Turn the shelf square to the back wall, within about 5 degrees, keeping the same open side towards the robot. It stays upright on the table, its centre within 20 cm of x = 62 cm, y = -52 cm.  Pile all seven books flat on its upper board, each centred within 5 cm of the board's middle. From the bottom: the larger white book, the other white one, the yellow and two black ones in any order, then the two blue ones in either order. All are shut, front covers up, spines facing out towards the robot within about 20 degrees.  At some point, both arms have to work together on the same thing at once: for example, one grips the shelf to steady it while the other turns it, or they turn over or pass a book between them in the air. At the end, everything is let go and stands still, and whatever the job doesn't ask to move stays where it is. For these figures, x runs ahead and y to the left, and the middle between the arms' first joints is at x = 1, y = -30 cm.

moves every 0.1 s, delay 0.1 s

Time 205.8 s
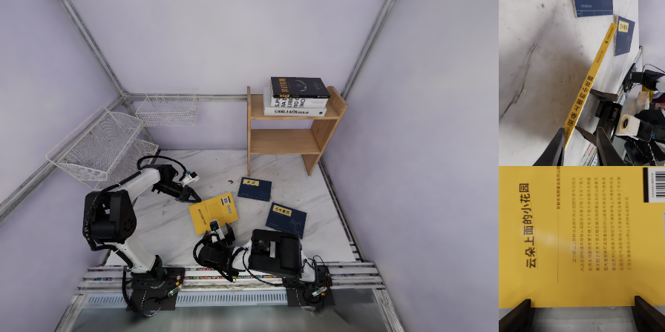C551 R460694312468542585593497536090 L440670334579560488554422467026

R506500505501503499500 L501502481495501501500
R506500505501503498500 L501502482496502502500
R506500506501503498500 L501503482496502502500
R506500506501503498500 L501503482497502502500
R506500506501503498500 L501504482497503503500
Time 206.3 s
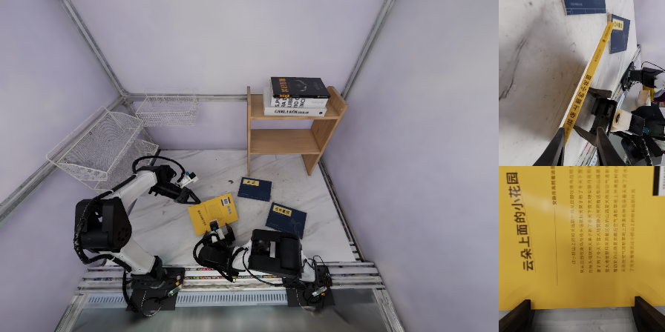C551 R459694312468542585593498536090 L441666330580560490553423464026

R506500506501503498500 L501504483497503503500
R506500506501504498500 L501505484498503503500
R506500506501504498500 L501506484498503503500
R507500506501504499500 L501506484498503503500
R507500506502504498500 L500508487498502503500
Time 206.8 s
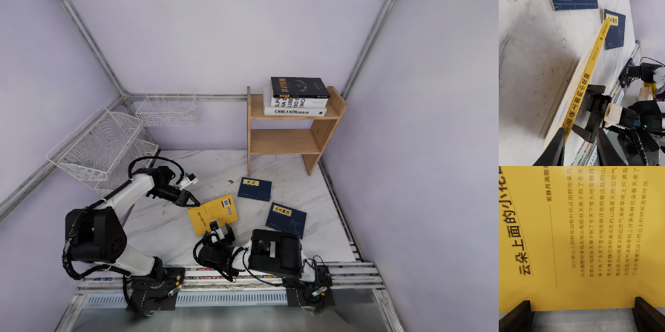C551 R459694312468542585593498537090 L442662325579560491552425459026

R507500506502504498500 L499509490497502503500
R507500506502504499500 L498511493497501503500
R507499506502504499500 L497513497496501503500
R507500506502504499500 L496514498496501504500
R507499506502504499500 L496515499497501504500
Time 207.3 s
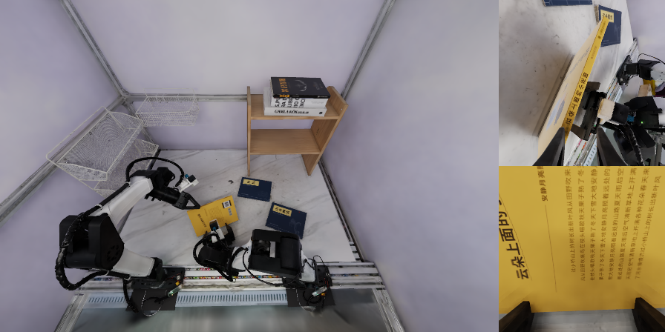C551 R459695312468543585593498537090 L443661322580560490551425458026

R507499506502504499500 L495515500497501504500
R507499506502504499500 L495515500497501504500
R507499505502504498500 L495515500497501504500
R506499505502503498500 L495515500497501504500
R506499505502504498500 L495515500497501504500
R506499505502504499500 L495516501498501504500
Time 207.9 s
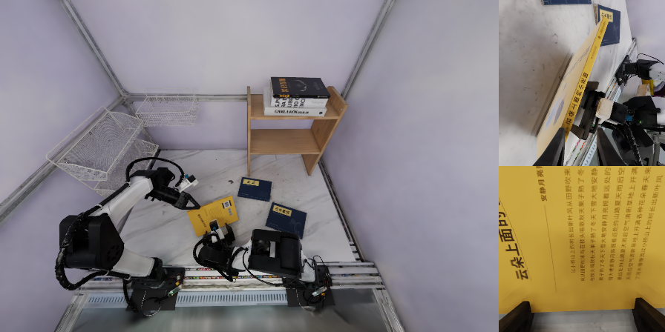C551 R459695312468543585593498537090 L444660322580559490551424459026

R506499505502503499500 L495516501498501504500
R507499505502503499500 L495516501498501505500
R506499505502503499500 L495516501498501505500
R507499505502504499500 L495515500498501505500
R506499505502504499500 L496515498499501505500
R506499505502503499500 L497513495499502504500
R506499505502503499500 L498512492500502505500
R506499505502503499500 L498513492500503505500
R506499505502504499500 L498513492500503505500
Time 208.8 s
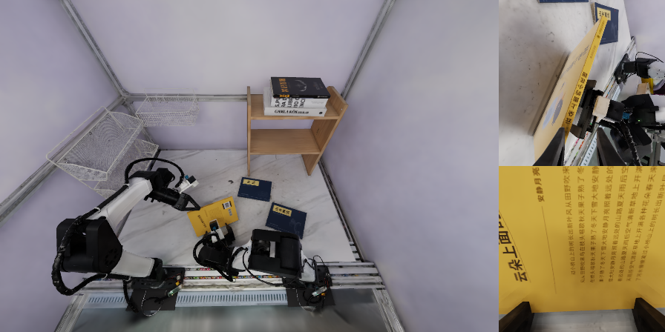C551 R459695312468543585593498537090 L444660320580559490550425457026

R506499505502503499500 L498513493500502505500
R506499505502503499500 L497514494500502505500
R506500505501503499500 L497514494500502505500
R506500505501503499500 L497514497500502505500
R506500504501503499500 L495515500501502505500
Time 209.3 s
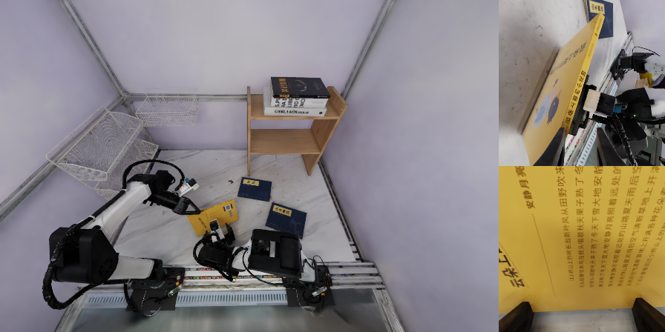C551 R459695312468542585593497536090 L446658315581558488548424455026

R505500504501503499500 L494515503502501506500
R505500504501503499500 L493516507503501506500
R505500503501503499500 L492517509504500506500
R505499502 L492517512505500506500
R505500502 L492517514506500506500
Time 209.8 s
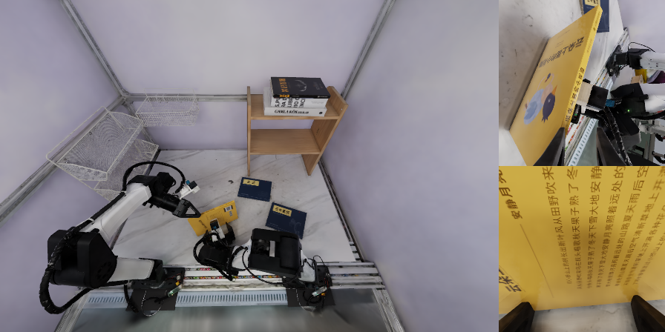C551 R460695313469542585593497535090 L447657311581557484546422457025

R504499501 L491517515506500507500
R504499501 L491517516506500507500
R503499501 L491518516506500507500
L491518517507500507500
R499499498 L491517518507500507500
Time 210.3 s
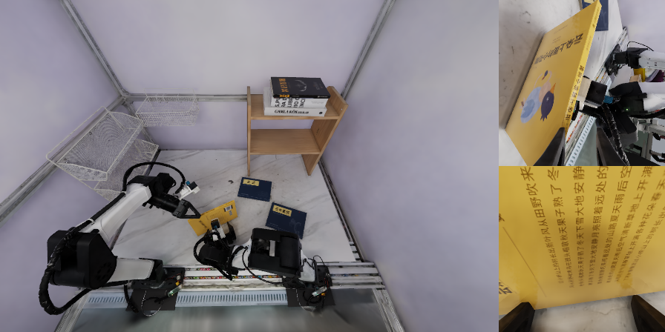C551 R461695314472542587594496533090 L447657310581556483546422459025

R498499498 L491517518507500507500
R497499498 L491517518507500507500
R497499497 L491517518507500507500
R497499498 L491517518507500507500
R497499498 L491517518507500506500
R497499498 L500500500500500500500
R498499498
R497499498
R497500497 L498502508504499500500
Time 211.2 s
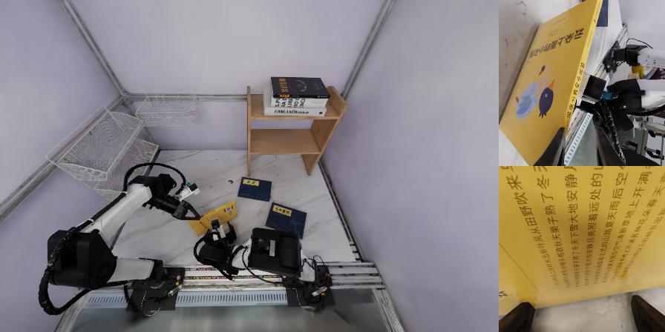C551 R462695314473541587595495532090 L447657308580556480546420462025

R497500497 L498501512506499500500
R497500497 L498501512507499500500
R497500497 L499501511506499500500
R501499496 L499501511506500500500
R505498495500500500500 L500501511506500500500
R510495492500500499500 L500501509505500500500
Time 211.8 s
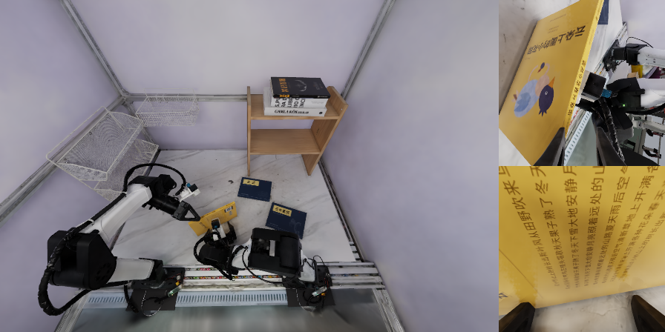C551 R462695314473541587595495532090 L447657307580556480547420462025

R515493490500500498500 L500501508505500500500
R519489487499495494500 L500501508505500500500
R519484485498490492500 L500501508504500500500
R525478488496482487500 L500501507504500500500
R530475490494475483500 L500501507503500500500
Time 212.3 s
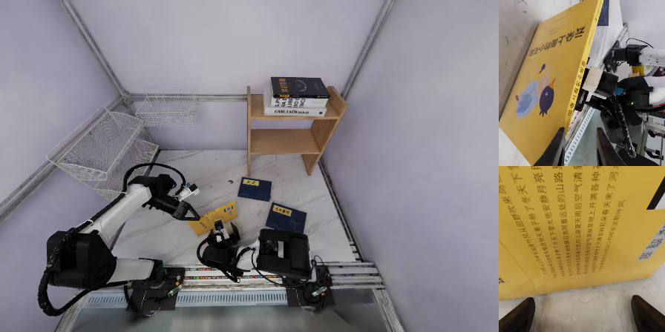C551 R467691311471542586594493534090 L447657308580557481547421461025

R535476489492469479500 L500501506503500500500
R536480489491466477500 L500501506503500500500
R532488480489460475500 L500501506503500500500
R529497472487456474500 L500501506503500500500
R527500466487454474500 L500501506503500500500
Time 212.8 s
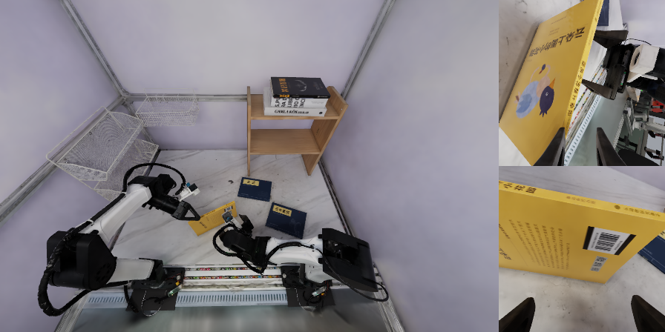C551 R480675311455554571577483561090 L447657308580557481547421461025

R527500463486453475500 L500501506503500500500
R525494462486453477500 L500501506503500500500
R522483464487453481500 L500501506503500500500
R521476465488454484500 L500501506503500500500
R523476464488454485500 L500501506503500500500
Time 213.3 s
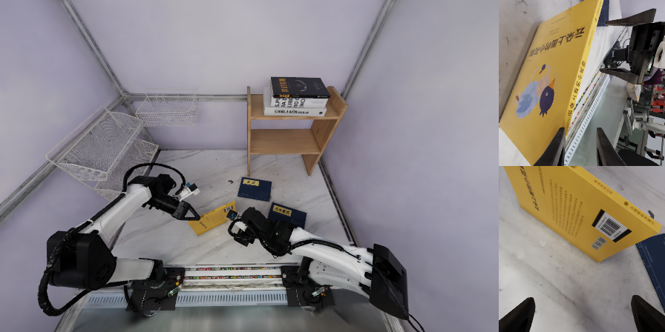C551 R491666307446575539535478591090 L447657308580557481547421461025

R523476466488455485500 L500501506503500500500
R522476468488456485500 L500501506503500500500
R514480475487457484500 L500501506503500500500
R508483480486458484500 L500501506503500500500
R502484486485459484500 L500501506503500500500
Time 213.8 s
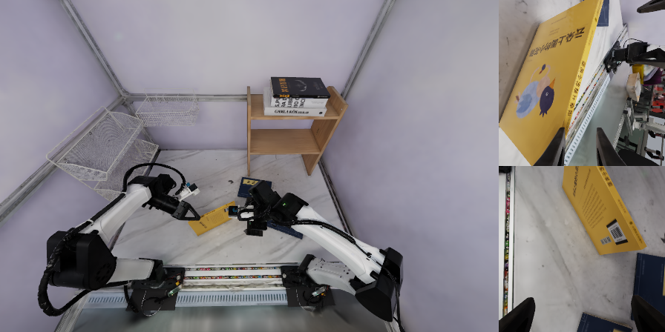C551 R496654307449585513495482598090 L447657308580557481547421461025

R500483489485460484500 L500501506503500500500
R493483495486466487500 L500501506503500500500
R489485500488471490500 L500501506503500500500
R482493508490482495500 L500501506503500500500
R477500515491490499500 L500501506503500500500
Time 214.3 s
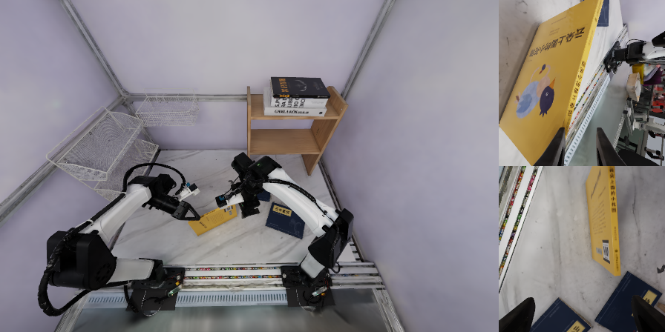C551 R489646317464593493458490590090 L447657308580557481547421461025

R478507514492495500500 L500501506
R478511514492497501500 L500501506
R488513502491497501500 L500501506
R496513493491497500500 L500501506503500500500
R501508487491497501500 L500501506
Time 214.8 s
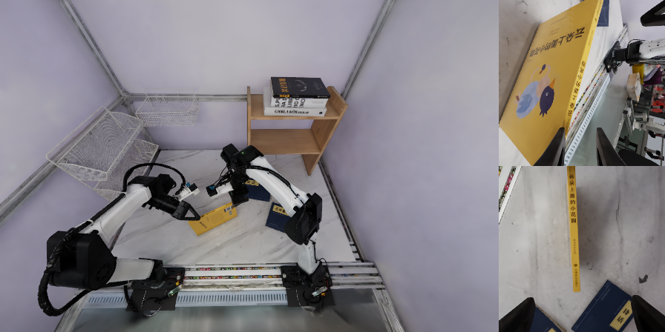C551 R480649328465593492455491589090 L447657308580557481547421461025

R501505485492497501500 L500501506503500500500
R501505484492497501500 L500501506503500500500
R501504484492497501500 L500501506
R501503484492497501500 L500501506
R501502484492497501500 L500501506503500500500
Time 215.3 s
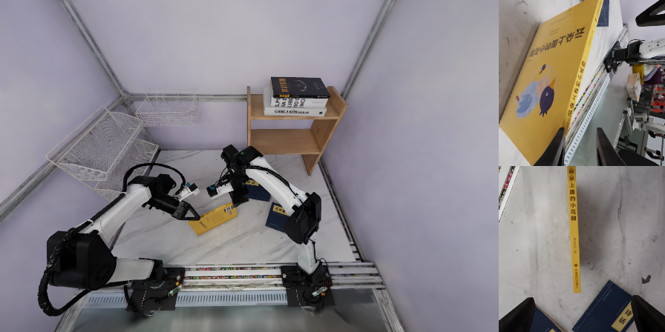C551 R480651328466593491455492589090 L447657308580557481547421461025

R500501486493497501500 L500501506
R501500489494498501500 L500501506
R501500492496498500500 L501501506
R501500495 L500501506
R501500498 L500501506503501500500
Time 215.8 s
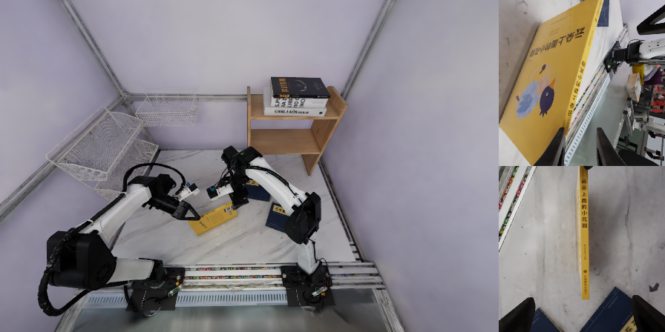C551 R480651325464592485453496588090 L447657308580557481547421461025

L500501505503501500500
L501501505503501500500
L500501505503501500500
L500501505
L500501505
L500501505
L500501504
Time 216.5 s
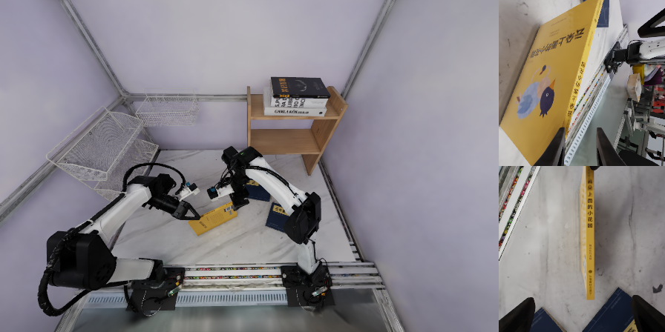C551 R480651325465592483452498588090 L447657309580557482547421461025

L500501504
L501501503
L501501502
hold
hold
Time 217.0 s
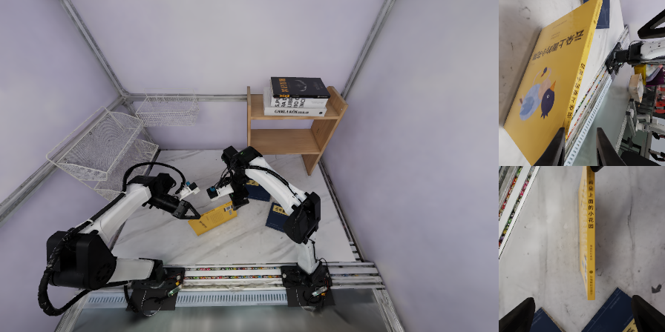C551 R480651325465592483452498588090 L447657309580557483547422459025

hold
R499504501498501499500
R497508502496501499500
R491516506495501498500
R486522508494502498500
R484525506496502500500
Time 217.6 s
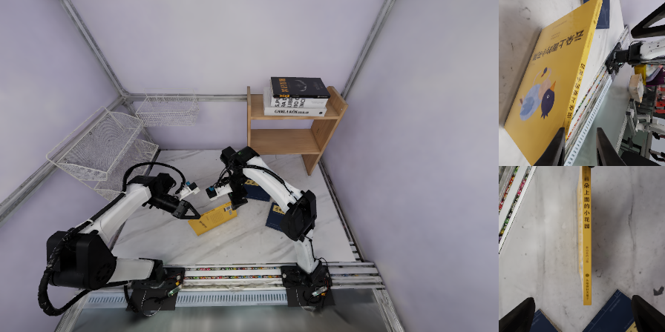C551 R479654327466592482452500588090 L447657310580557483547422459025

R484525503498502502500
R486524498499502503500
R485526492
R489521488498501501500
R493514487498500500500
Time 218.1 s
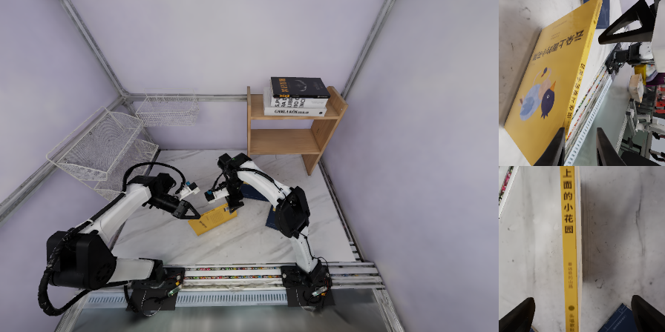C551 R475666327469593479453505588090 L447657310580557483547422459025

R495503492
R498500494
R499499495
R499499495
R500499495
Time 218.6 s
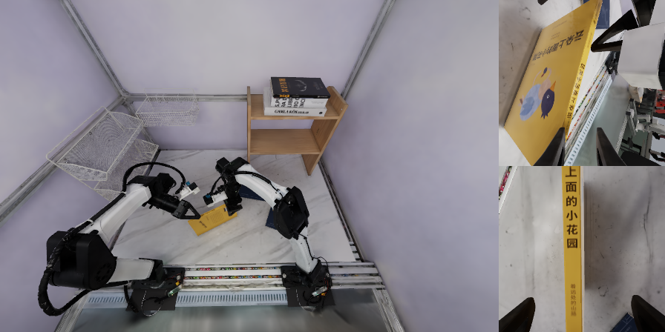C551 R474668326469593478453505588090 L447657310580557483547422459025

R500498495
R499497495
R498494497
R498493498
R500494499
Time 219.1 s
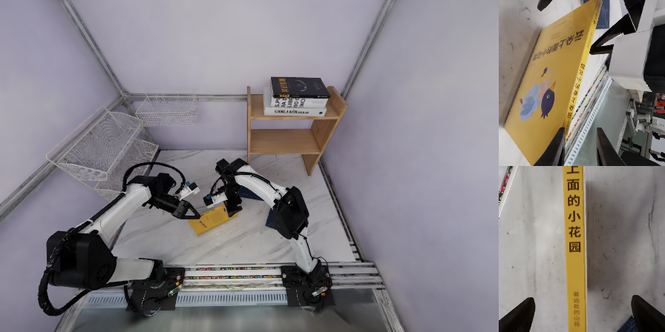C551 R474670325470592477453507588090 L447657310580557483547422459025

R500495500
R501497500
hold
hold
hold
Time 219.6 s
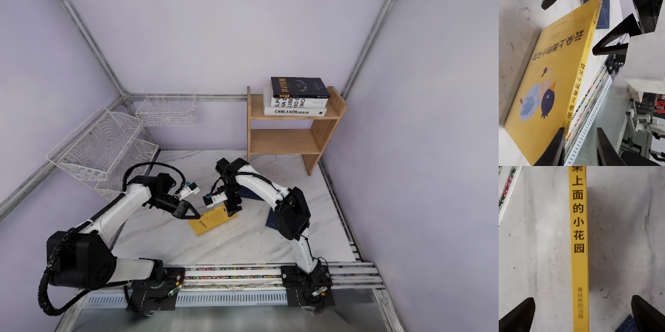C551 R474668325468592478453505588090 L447657310580557483547422459025

R501501500500500500460
R500501500500500500460
R500500501500500500460
R500499501500500500460
R500499501500500500460
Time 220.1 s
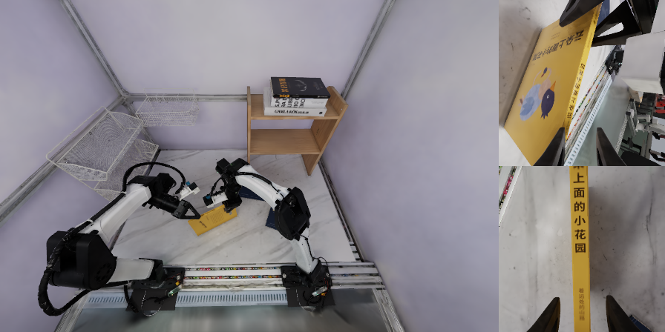C551 R474668324468592477453506588032 L447657310580557483547422459025

R500499501500500500479
R500499500500500500491
R500499499500500500491
R500499499499500500491
R501499499
R500499500
R500499499
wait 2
L499496502497496500500
L498491504495492500500
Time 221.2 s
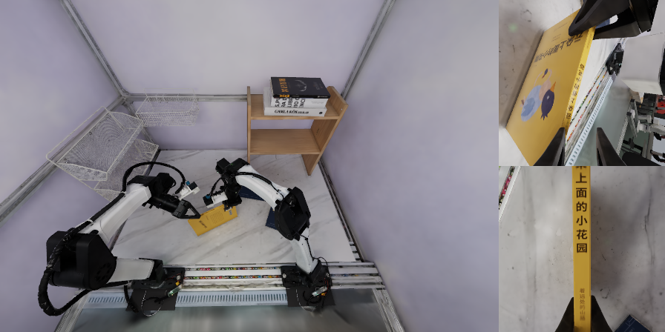C551 R474668325468592478453505588010 L447657310580557483547422458025

R502499497499499499491 L493483507495486500500
R504500495498499499491 L488474510497481500500
R510493494497497498491 L477467512502476499500
R515486495497496498491 L470462511506474498500
R521475503498495500491 L477468514513482499500
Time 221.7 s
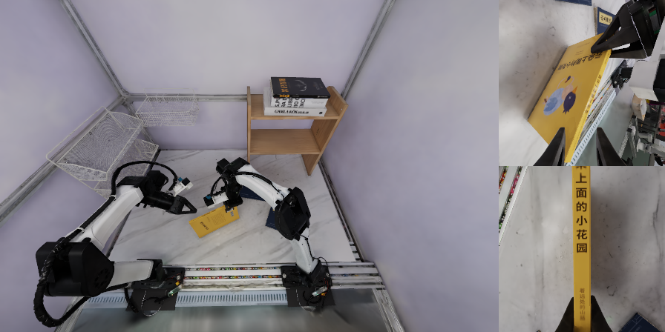C551 R476667323471592475453510588010 L441654316579561500558425467025

R527468513500496503491 L488477517518492501500
R529457531507501511491 L502484519520501503500
R528449543513506518491 L507486520521505503500
R530433547522510525491 L511486520522507504500
R532416549530513530491 L512485520522508504500
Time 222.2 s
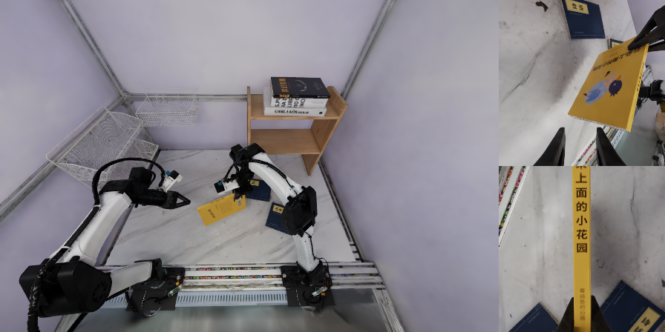C551 R487654333463591481457502590010 L435651324574564521566438457025

R537406541536513531491 L512482533526503505500
R542407533537512528491 L511478545530498505500
R545413524538511524491 L522474557537488501500
R545415521540510521491 L533472562542480497500
R547413521545510518491 L545475554544478494500
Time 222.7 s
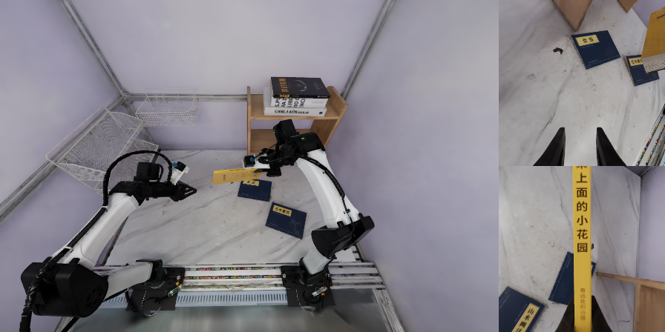C551 R508620344438574525484456588010 L440651338566562542572464441025

R549407524550509515491 L548472551546478492500
R554404530554509510491 L548476545545479492500
R558403534556509505491 L548481541542481492500
R561405529556510499491 L551499533533486494500
R563405520557510493491 L552511527526490495500
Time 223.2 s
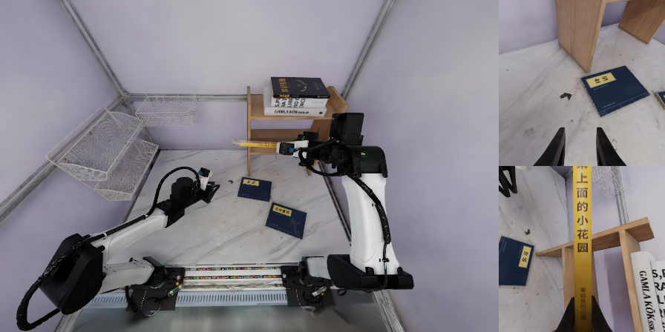C551 R533591349439541568507418556010 L463661351555541573582492443025

R561406504555511488491 L550523520515496496500
R559408490552513483491 L549532514506502497500
R545431488538512486491 L541524511502504498500
R533454491525511490491 L537512510500506497500
R519472499516507493491 L527493507502505495500
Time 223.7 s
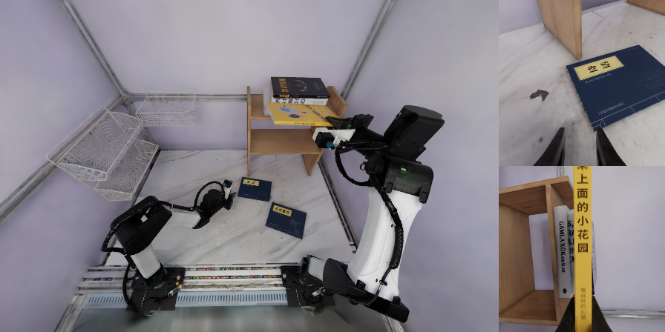C551 R558567349457509590504401512010 L479686355550544575583502444025

R511480504512504495491 L519484505503504494500
R509482506511503495491 L514482502503503494500
R508482506511503495491 L513482501503503494500
R508482507511504495491 L513482501503503494500
R508482507511504495491 L513482501503503494500
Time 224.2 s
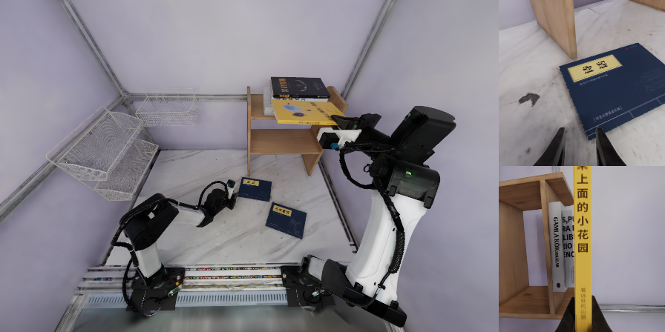C551 R559565347458507590503401510010 L482687357550544574582502443025

R508483507511504495491 L511484501503503494500
R508485506510504496491 L508487500502503495500
R506486505508503496491 L505492499501502497500
R504486502507502497491 L503494499
R501487500506501497491 L502495500
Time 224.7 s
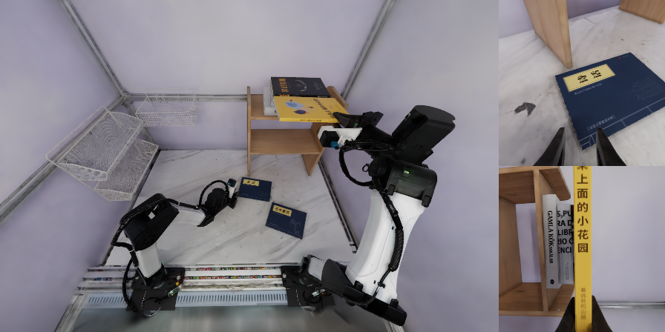C551 R561564349460504592501400505010 L484685357553541574581501442025

R500490500505500498491 L501495500
R500493499503500499491 L500496500
R500496499 L500497500
L500497500
L500497500
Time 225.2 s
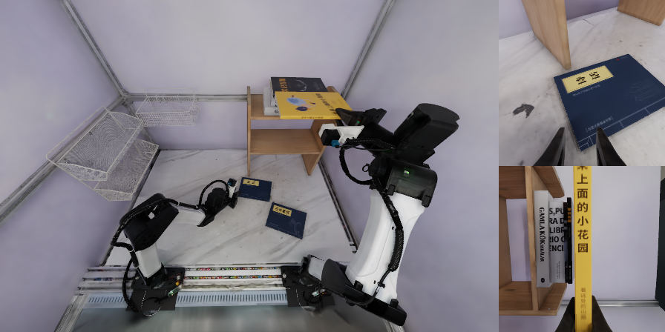C551 R562561350461501592499400500010 L485684357554540574581500441025

hold
hold
hold
L499502500
hold
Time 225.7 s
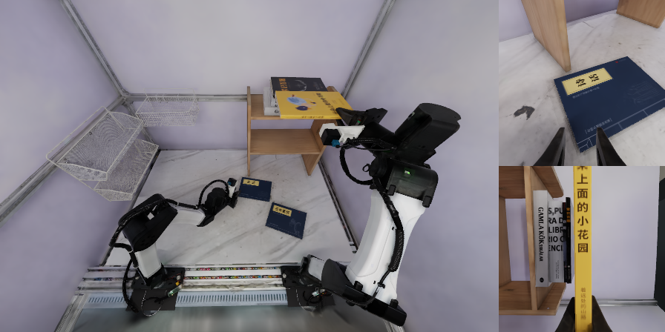C551 R562561349461500592499400500010 L485683357554539574581500441025

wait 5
R504494510503503500491
R509488520506506500491
R510485537508506500491
R510484549508505501491
R507489555506503501491
R506493555505503501491
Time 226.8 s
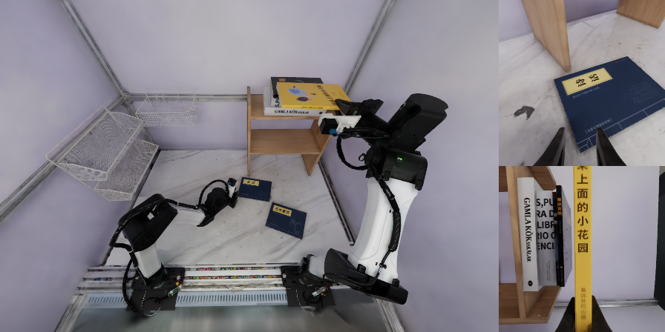C551 R564559361463497593500400497010 L485683357554539574581500441025

R503497553504502500491
R501498550503501499491
R499497544504500499491
R497498538504500498491
R495500525503500499491
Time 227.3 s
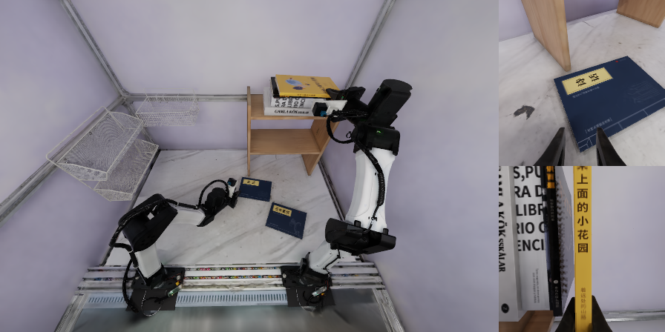C551 R565563383462498592502400498010 L485683357554540574581500441025

R494499514503499499491
R495495505504500499491
R496491500505500498491
R496491500505500498491
R496492500504500499491
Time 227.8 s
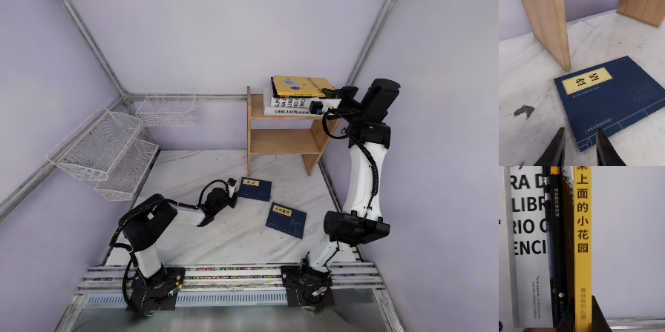C551 R565565388461499592502400499010 L485683357554540574581500441025

R496492500504500499491
R496492500504500499491
R497493500504500499491
R499495500
R500497500
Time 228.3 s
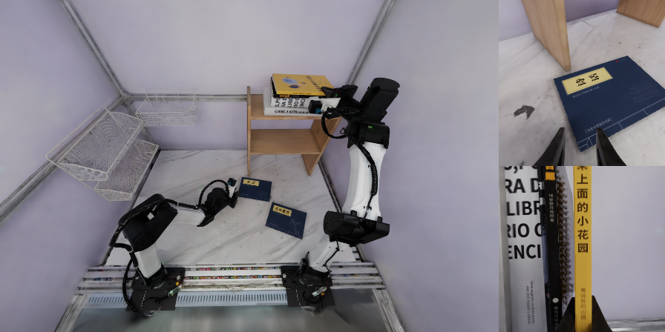C551 R563563388460496592501400496010 L485683357554540574581500441025

hold
hold
R501502500
R501502500
R500503500
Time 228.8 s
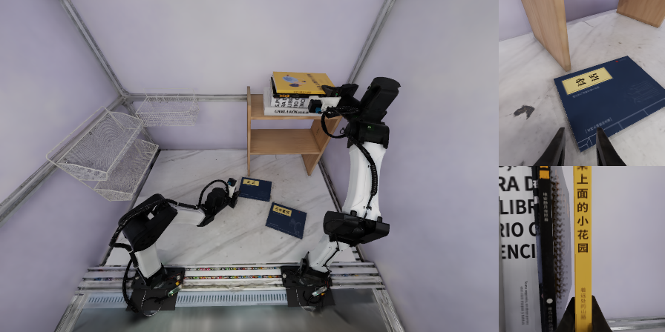C551 R563562388461495592501400495010 L485683357554540574581500441025

R500502500
hold
R500498498
R500498498
R499498497501500499491
R499498497
R498502497
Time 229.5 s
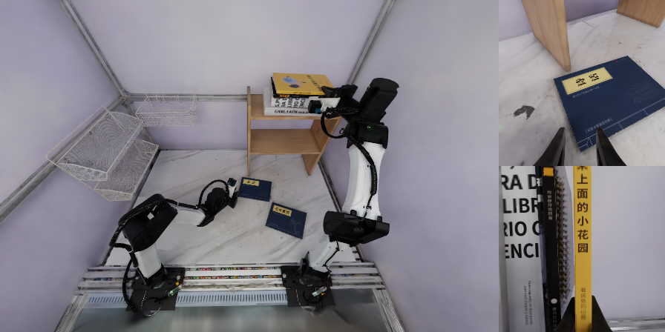C551 R564564389461496592501400496010 L485683357554540574581500441025

R497504496501501498491
R496506495500500498491
R495503494500500498491
R496502495
R497502497
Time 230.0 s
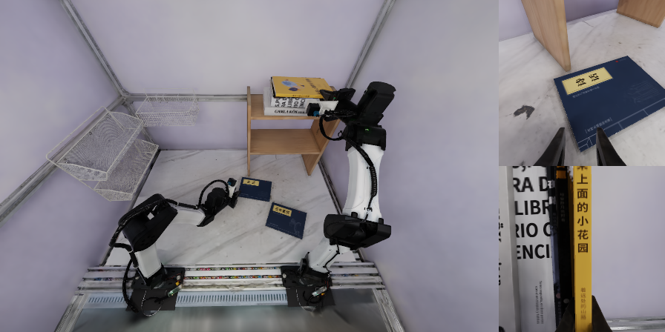C551 R563566388461497592502400497010 L485683357554540574581500441025

R498502498
R498502498
R498501498
R498502498
R498501498
R499501498
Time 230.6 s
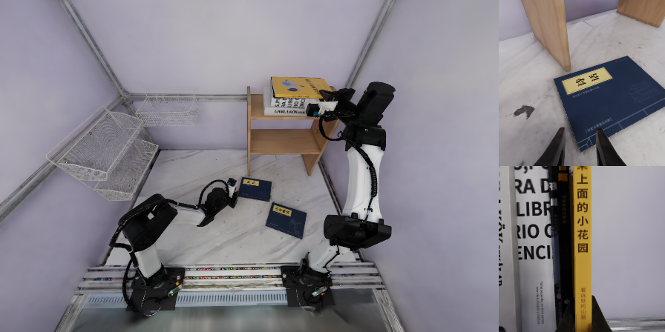C551 R563566388461497592501400497010 L485683357554540574581500441025

hold
hold
hold
hold
hold
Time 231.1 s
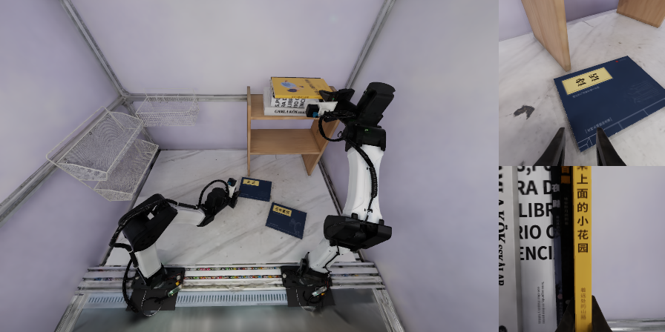C551 R563566388461498592500400497010 L485683357554540574581500441025

hold
R500500500500500501540
R500499500501500501540
R500498500501500501531
R501502503
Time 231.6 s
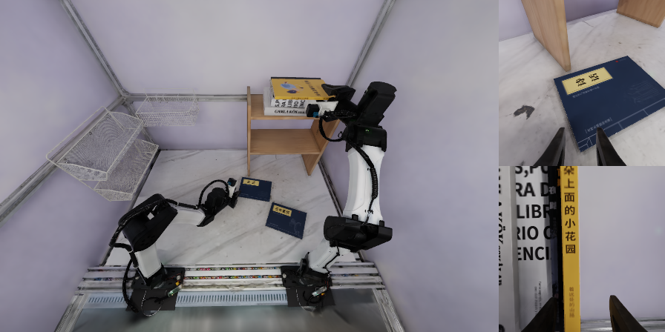C551 R562565387461496592499400495049 L485683357554540574581500441025

R502507506497500501500
R502509507497500501500
R502509507497500501500
R502509507497500501500
R502509507497500501500
R502509507497500501500
R502509507497500501500
R502509507497500501500
R501508506497500501500
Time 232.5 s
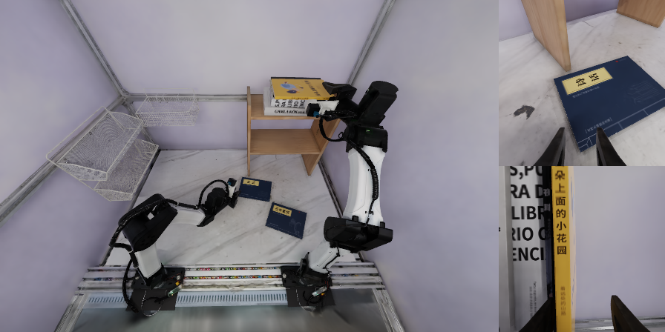C551 R562564387461495592499400495051 L485683357554540574581500441025

R501504503
hold
R499497498
R499498498
hold
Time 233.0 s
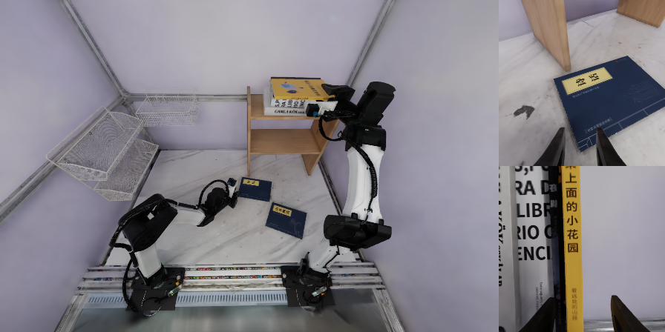C551 R563566388461497592500400497051 L485683357554540574581500441025

hold
R498498492501499500495 L500500500500500500540
R496497485501498500495 L500500500500500500540
R495494469502497502500 L500500500500500500540
R494485452504497503500 L500500500500500500525
